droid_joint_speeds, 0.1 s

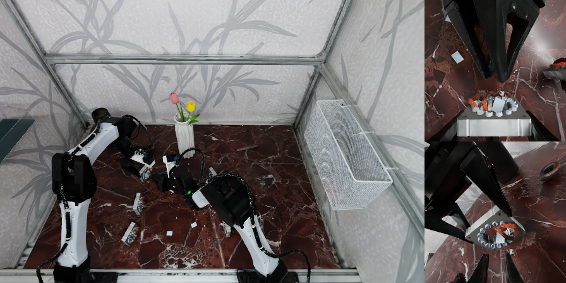R joints 44 130 65 50 -17 36, 379 125 68, 46 85 -24, 58 -49 -65, 20. L joints -8 134 119 -84 24 112, 408 175 80, -21 -38 -90, -88 48 0, 67. Camera -102 -110 867, 64 -1 -76, 0 -100 1

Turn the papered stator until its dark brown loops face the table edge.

[-0.01, -0.09, -0.11, 0.02, -0.04, -0.07, 0.79, 0.00, 0.00, 0.00, 0.00, 0.00, 0.00, 0.72]
